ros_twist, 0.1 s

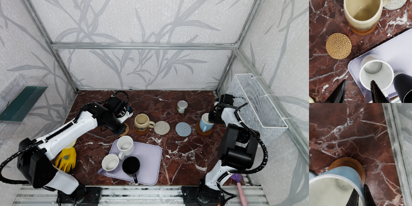R 385 -434 106, 40 -11 -91, -22 -97 3, 9. L 281 115 175, 25 -16 -95, -65 -76 -5, 39. Camera -124 -62 877, 64 0 -77, 0 -100 0

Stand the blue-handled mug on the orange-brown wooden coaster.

right_twist: {linear: {x: 0.000, y: 0.000, z: 0.000}, angular: {x: 0.00, y: 0.00, z: 0.00}}
right_gripper: {position: 0.000}
left_twist: {linear: {x: 0.000, y: 0.000, z: 0.000}, angular: {x: 0.00, y: 0.00, z: 0.00}}
left_gripper: {position: 0.040}
